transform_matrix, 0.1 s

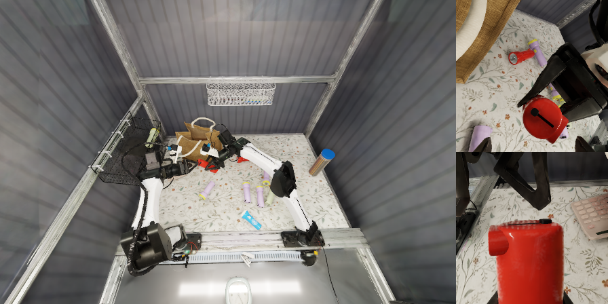R 321 175 204, -26 82 -50, 96 19 -20, 35. L 302 239 249, 54 -74 -41, -36 -64 68, 60. Camera -133 62 875, 63 0 -77, -2 -100 -1
right matrix: 0.073 0.962 -0.265 0.321 0.535 0.186 0.824 0.175 0.842 -0.202 -0.500 0.204; gripper: 0.035
left matrix: 0.760 -0.360 0.541 0.302 0.222 -0.639 -0.737 0.239 0.611 0.680 -0.406 0.249; gripper: 0.060

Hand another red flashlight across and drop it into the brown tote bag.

right gripper: 0.019
left matrix: 0.767 -0.355 0.534 0.300 0.223 -0.632 -0.742 0.238 0.601 0.688 -0.406 0.248; gripper: 0.061
